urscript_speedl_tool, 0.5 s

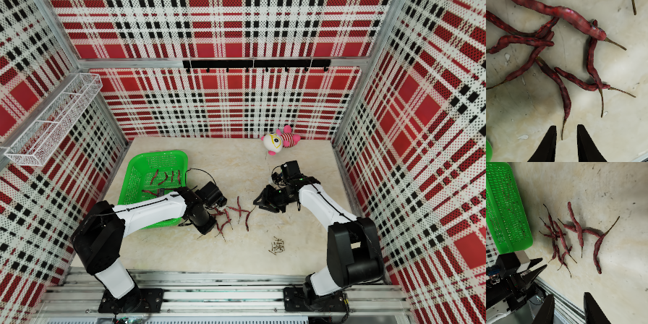R 59 748 421, -69 71 13, 70 70 -13, 27. L -143 826 367, 9 99 10, 71 0 -70, 19. Camera 878, 0 77 64, 100 0 0

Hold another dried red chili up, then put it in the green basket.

speedl(in_tool([0.000, 0.000, 0.000, 0.00, 0.00, 0.00]), a=5) # right
rq_move(176) # right
speedl(in_tool([-0.003, 0.001, 0.060, -0.01, -0.18, -0.05]), a=5) # left
rq_move(198) # left
